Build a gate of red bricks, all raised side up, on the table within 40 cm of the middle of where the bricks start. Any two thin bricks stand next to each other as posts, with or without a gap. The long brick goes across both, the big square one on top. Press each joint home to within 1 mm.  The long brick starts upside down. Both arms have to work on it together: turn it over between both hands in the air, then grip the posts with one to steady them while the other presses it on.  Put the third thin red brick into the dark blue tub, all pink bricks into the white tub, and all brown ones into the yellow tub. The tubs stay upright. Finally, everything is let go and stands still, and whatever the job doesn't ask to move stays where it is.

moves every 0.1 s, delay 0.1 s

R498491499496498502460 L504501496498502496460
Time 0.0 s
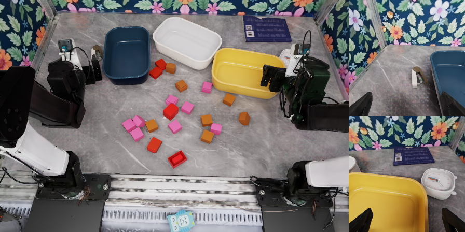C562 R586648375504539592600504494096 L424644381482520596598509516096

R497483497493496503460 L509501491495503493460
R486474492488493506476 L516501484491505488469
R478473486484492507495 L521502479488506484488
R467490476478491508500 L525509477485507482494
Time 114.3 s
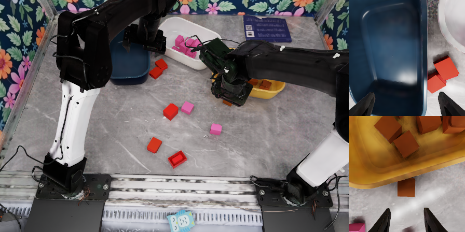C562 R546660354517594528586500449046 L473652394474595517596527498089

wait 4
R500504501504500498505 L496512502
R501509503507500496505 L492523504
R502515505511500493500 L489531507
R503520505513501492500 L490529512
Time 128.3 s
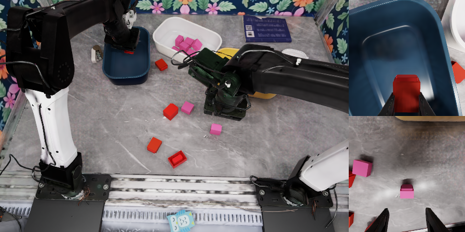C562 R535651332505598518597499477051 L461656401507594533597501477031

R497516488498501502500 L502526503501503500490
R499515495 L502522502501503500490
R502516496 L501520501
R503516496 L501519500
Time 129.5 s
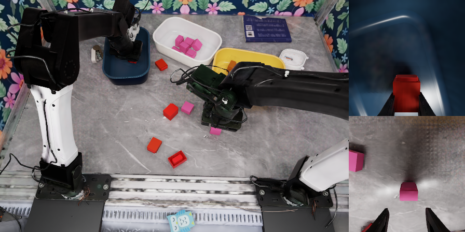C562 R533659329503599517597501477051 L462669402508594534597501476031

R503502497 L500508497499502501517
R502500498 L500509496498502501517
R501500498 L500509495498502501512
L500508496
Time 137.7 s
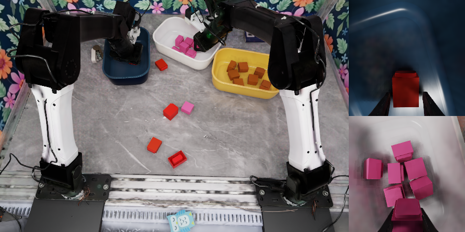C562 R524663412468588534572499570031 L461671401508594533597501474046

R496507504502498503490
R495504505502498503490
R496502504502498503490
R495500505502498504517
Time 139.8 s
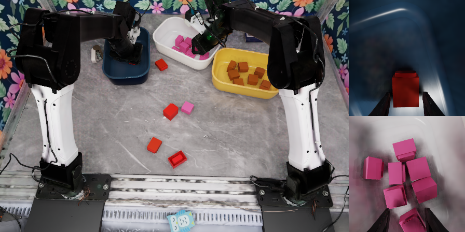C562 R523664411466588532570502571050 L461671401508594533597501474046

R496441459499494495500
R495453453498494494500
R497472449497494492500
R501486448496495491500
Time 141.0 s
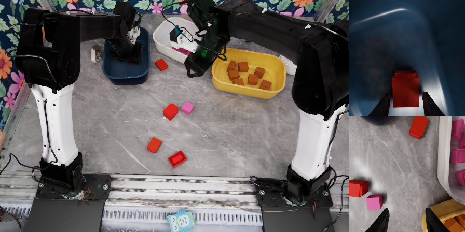C562 R516650369476596513554502584051 L461671401508594533597501474046

R503492454498498493500
R503494454498498493500
R504492470500500495500
R505499479500501495500
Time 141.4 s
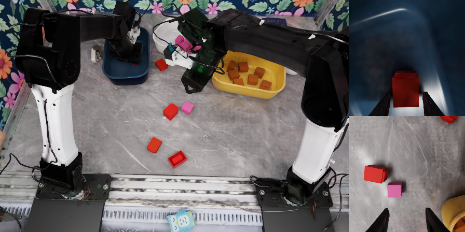C562 R515651357480598508549503587051 L461671401508594533597501474046

R505504486501502496500
R504508486501501496500
R500506487502500497500
R498502492503501499500
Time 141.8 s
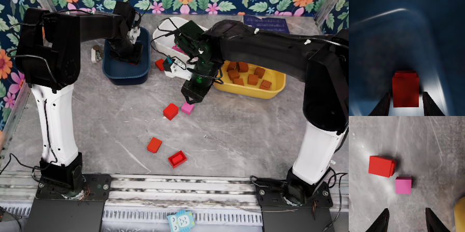C562 R515656351484599505548503588051 L461671401508594533597501474046

R499497497503502500500
R500497500503502500500
R500498502504502500500
R500500501503502499500
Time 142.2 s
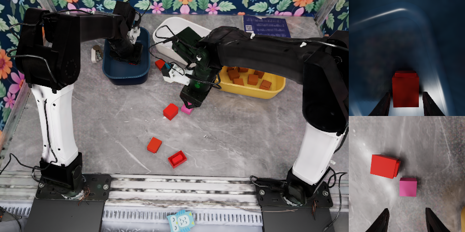C562 R514658350484599505547503588051 L461671401508594533597501474046

R500502501503502499500
R499502501503502499500
R500503500502502499500
R501502500502502498500
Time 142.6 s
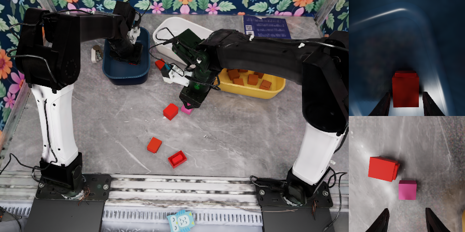C562 R514660350484598506547503588051 L461671401508594533597501474046

R501500500502502498500
R502499500501502498500
R502499499501502497500
R502499499501502497500
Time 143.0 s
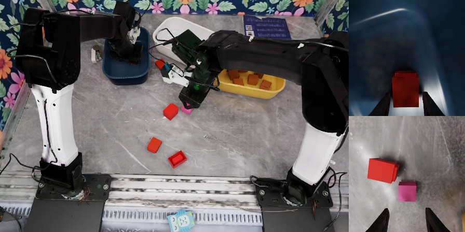C562 R514660350483598507547502588051 L461671401508594533597501474046

R502499499
R503499499
R503499499
R502499500
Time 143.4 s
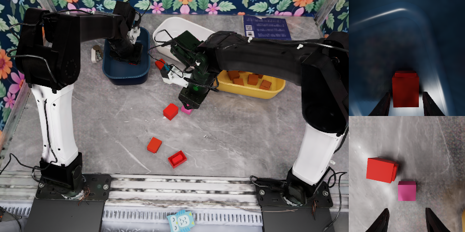C562 R514660350485599508549500587051 L461671401508594533597501474046

hold
hold
R499498501
R498498501
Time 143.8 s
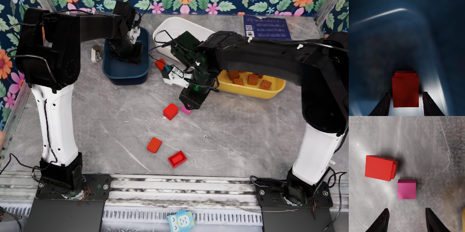C562 R515660350486599507549500587051 L461671401508594533597501474046

R498498501
R498498501
R498499501
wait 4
R498511501
R496519501
R496522501
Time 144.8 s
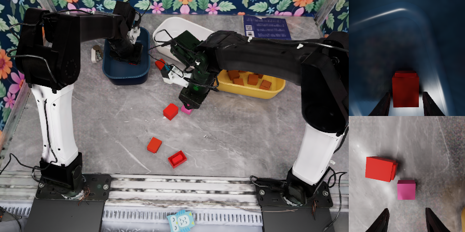C562 R514661351486599508549500587051 L461671401508594533597501474046

R497524500
R499522499
R499520500
R499517499
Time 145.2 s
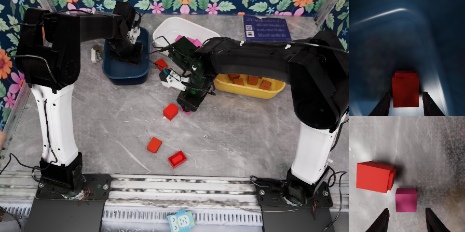C562 R513666351486599508549500587051 L461671401508594533597501474046

R499515499
R500515498
R501516498
R501516498
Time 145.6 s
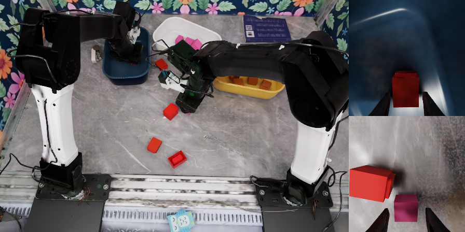C562 R512669351485599508549500587051 L461671401508594533597501474046

R501514498
R502511497
R503508497
R503507496
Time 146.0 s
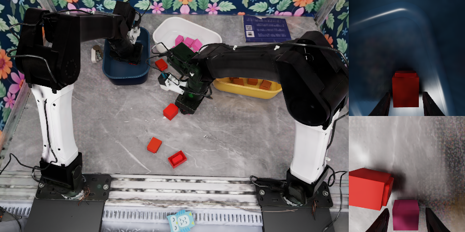C562 R512671352485599508549500587051 L461671401508594533597501474046

R503507496
R503507496
R503506497
R502503499500500500468
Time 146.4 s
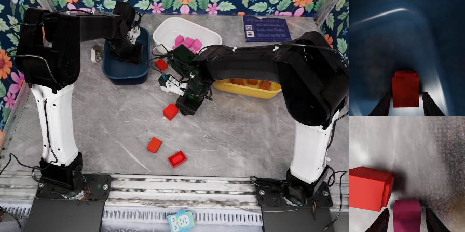C562 R512672351486599508549500587051 L461671401508594533597501474046

R501501500500500500468
R501501500500500500483
R501500500500500500489
R501500500500500500489
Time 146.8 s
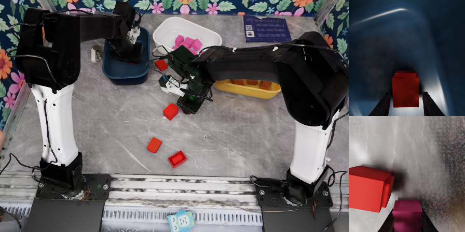C562 R512673351486599508549500587031 L461671401508594533597501474046

R501500500500500500489
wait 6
R501487500
R501474499
R501452499500499501490
R500430500502499504490
R499419514505498508490
R502420524505497511490
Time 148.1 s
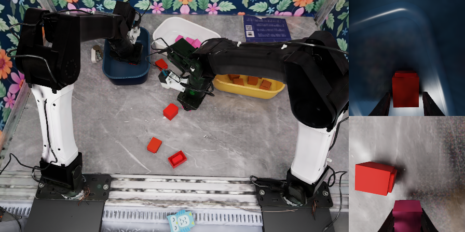C562 R512663351485599508549500587031 L461671401508594533597501474046

R506446533503496509490
R510470538501496507490
R509485537501495505490
R503494524499494503490
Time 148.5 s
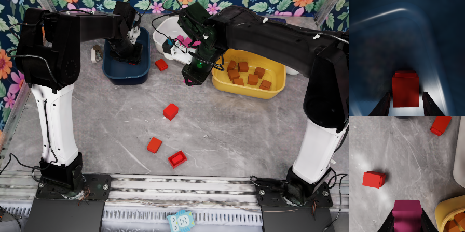C562 R514647363476596515549499587031 L461671401508594533597501474046

R501496525500494504490
R500493531501494506490
R500490541502494507490
R501490532502495506490
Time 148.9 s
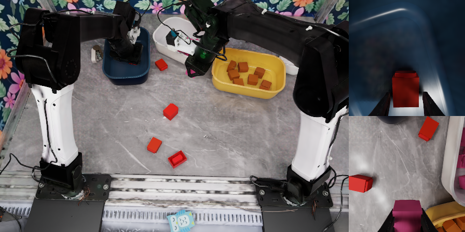C562 R515648373474595514547500588031 L461671401508594533597501474046

R501491531502495506490
R500492531501494506490
R499491541502494508490
R500492530501495506490
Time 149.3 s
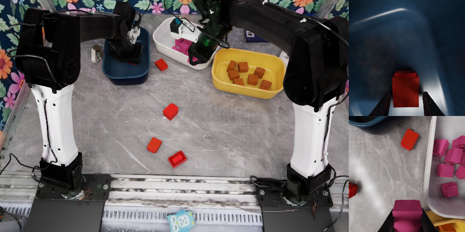C562 R517648385469594517546499589031 L461671401508594533597501474046

R504493528501495506490
R502492529501495506490
R500491539502494507490
R501493527501495506490
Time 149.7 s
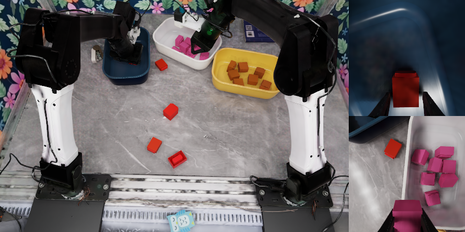C562 R518647398464591519544499590031 L461671401508594533597501474046

R504504523500495506490
R503514519500495507490
R499517524502494508490
R499521520502495507490
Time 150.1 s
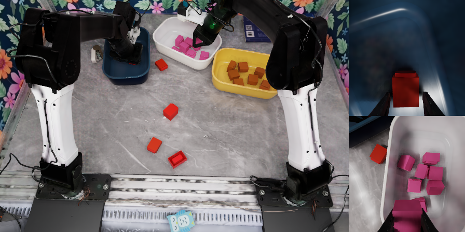C562 R520651405461590518543500590031 L461671401508594533597501474046

R497517514503496507490
R494511509504496506490
R493510506504496506490
R494504507504497505490
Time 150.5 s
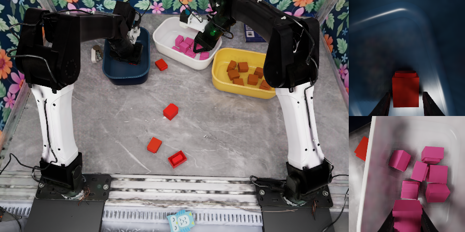C562 R521661407459590517542502591031 L461671401508594533597501474046

R495502507504497505490
R495500506503497505490
R496502504502497504490
R497503504502498504490
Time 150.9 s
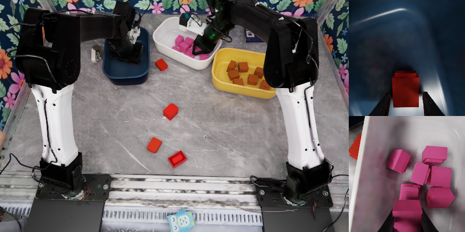C562 R520664408458589519541501591031 L461671401508594533597501474046

R497504503502498503490
R498505503501498503490
R497500504501498503490
R497497504502498503490
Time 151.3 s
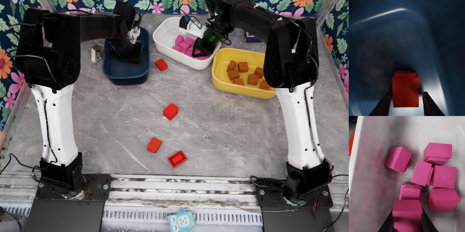C562 R520666408457589519541500591031 L461671401508594533597501474046

R498498503501498503517
R498498503501498503517
R498498502501498503512
R498498502500498503500
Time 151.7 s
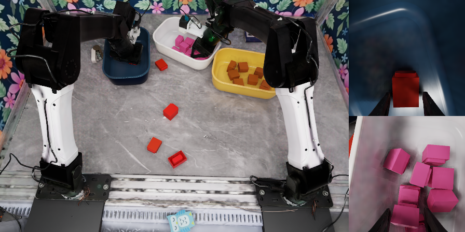C562 R520666409457588520541500591047 L461671401508594533597501474046

R499498501500498503500
hold
hold
hold
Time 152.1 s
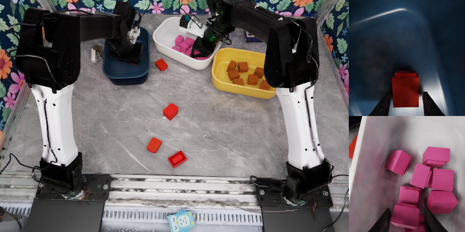C562 R520666409454587519540501592047 L461671401508594533597501474046

hold
hold
hold
R499499501
R499499501
R499499501
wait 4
R499485499
R499470497
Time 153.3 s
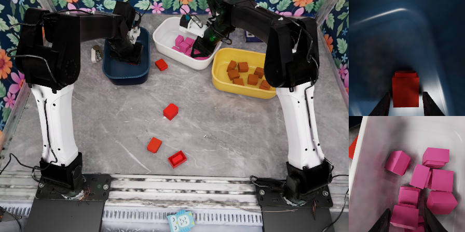C562 R520665409454587519539501592047 L461671401508594533597501474046

R498460491496505499505
R499457483490510499505
R499464475485517498500
R498470470481521497500
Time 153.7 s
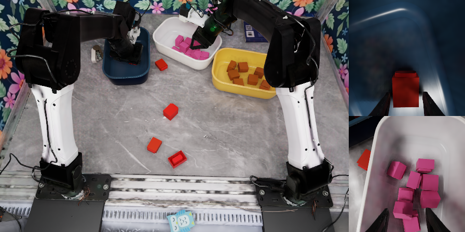C562 R519653410453586520545503589051 L461671401508594533597501474046

R498479464479523496500
R498480464480525495500
R499486462480527495500
R499484462482528494500
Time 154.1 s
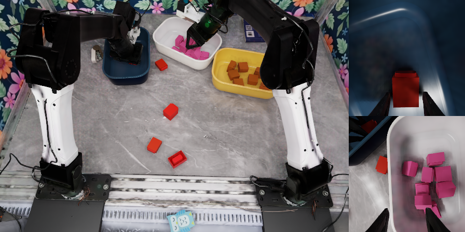C562 R515652401458590511562519576051 L461671401508594533597501474046

R498481462484528494500
R498481461485529494500
R499484461486529493500
R499487461487530493500
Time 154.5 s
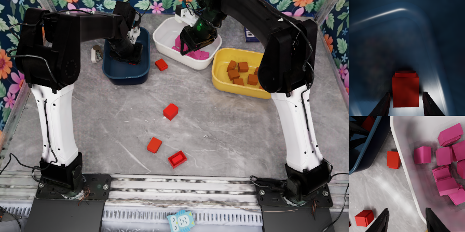C562 R512650392463593506577527558051 L461671401508594533597501474046

R499488463488530492500
R499488463489530492500
R499487464490531492500
R501487463490531491500
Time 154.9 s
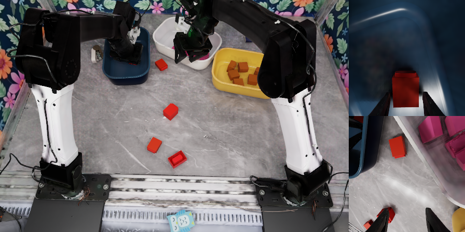C562 R508650381470596501591528530051 L461671401508594533597501474046

R501486463491531490500
R501487463492531490500
R502488462493532489500
R503488462494532489500
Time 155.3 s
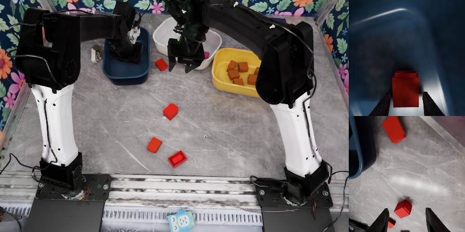C562 R504650371476597498597524505051 L461671401508594533597501474046

R504488463495532489500
R505488464496533489500
R506490465497533488500
R506491466498533488500
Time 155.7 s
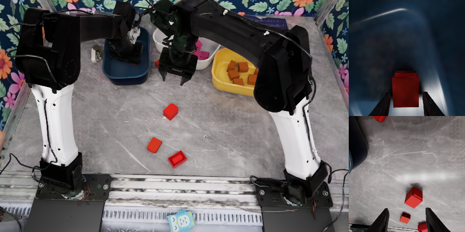C562 R500650361483598496596516478051 L461671401508594533597501474046

R506496467499533487500
R508499468500533487500
R510504475501529488500
R512508482502525490500
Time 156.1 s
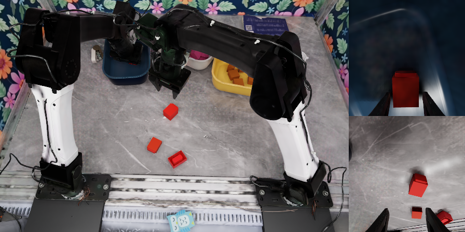C562 R496652351491599496587506452051 L461671401508594533597501474046

R513507489503521491500
R512503494504516493500
R510500498505510495500
R510502499505506496500
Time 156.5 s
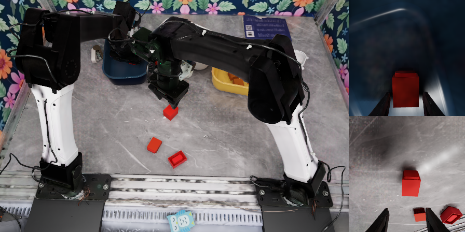C562 R496657346496600495577500436051 L461671401508594533597501474046

R511502499505504496500
R511502499504502496500
R510500499505502496500
R509500499504501496500
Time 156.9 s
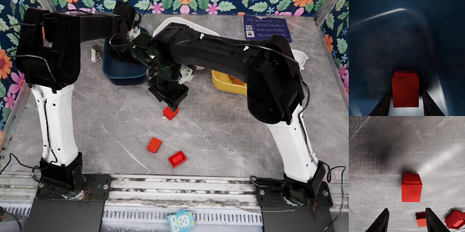C562 R496660346496600495576500435051 L461671401508594533597501474046

R510499499504501496500
R510496499504501496500
R512496498504501495500
R512495498503501495500
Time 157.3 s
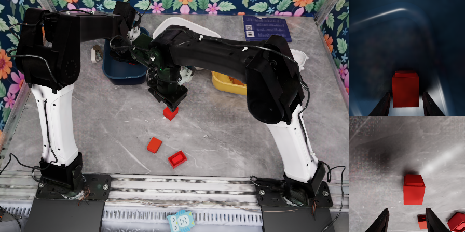C562 R495661347495600496576501435051 L461671401508594533597501474046

R512495498503501495500
R512495498503501495500
R511494498503501496500
R508492498502501497500
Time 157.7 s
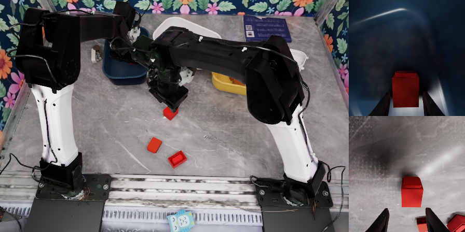C562 R497662346498600498575500434051 L461671401508594533597501474046

R505492499
R503495500
hold
hold
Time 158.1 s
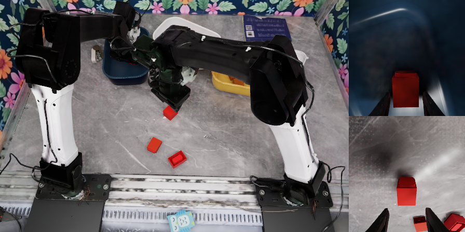C562 R499660346500600499575499434051 L461671401508594533597501474046

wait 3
R498511500
R497521500
R497529499
R497532500
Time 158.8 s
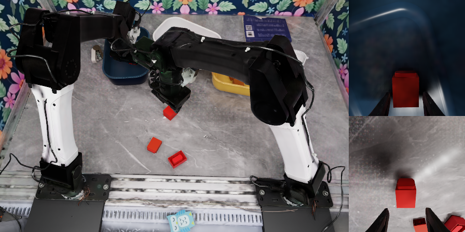C562 R499662346500600499575499434051 L461671401508594533597501474046

R496532501
R495531501
R496527501
R497523500
